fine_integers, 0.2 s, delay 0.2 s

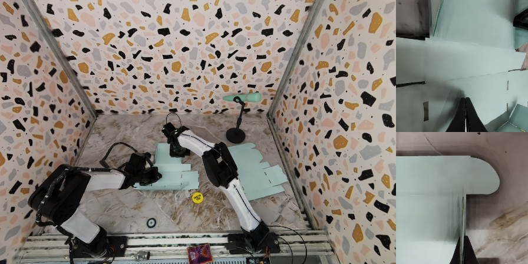R 416 0 28, 25 0 -97, -1 -100 0, 1. L 298 106 15, 39 -50 -77, 0 -84 55, 0. Camera -142 -67 858, 66 -3 -75, -2 -100 1
41560,24,2837,31155,-97,3888,59,29754,10586,1544,25200,1498,5094,0

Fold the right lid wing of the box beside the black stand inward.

40604,-25,4344,31155,35,3413,0,28820,10981,779,25554,1570,4686,0
